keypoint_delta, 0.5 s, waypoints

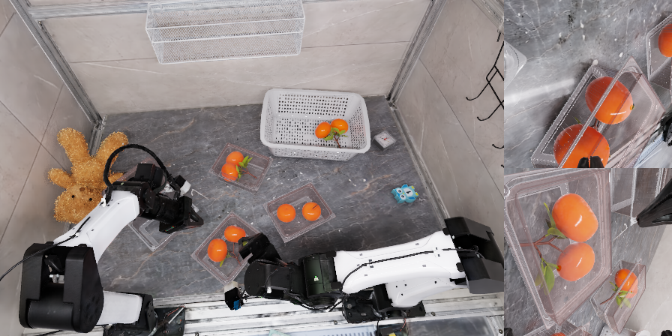R -17 742 238, -51 65 57, -43 -76 48, 90. L -163 784 345, 64 77 7, 76 -64 8, 0. Camera 889, -2 83 55, 100 2 0

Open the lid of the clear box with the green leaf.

R488533510503503498499497503 L508540497500499501500499501
